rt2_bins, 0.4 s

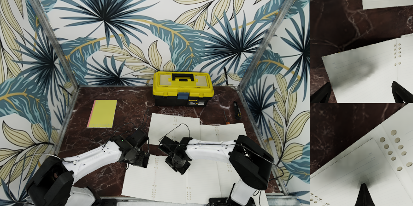R 170 -66 18, 2 4 -100, -66 -75 -5, 0. L 192 122 67, 16 -15 -97, -26 -96 11, 95. Camera -116 48 897, 62 -2 -78, -1 -100 1

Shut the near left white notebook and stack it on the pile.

0 128 128 128 128 128 128 255 123 125 135 118 100 139 0
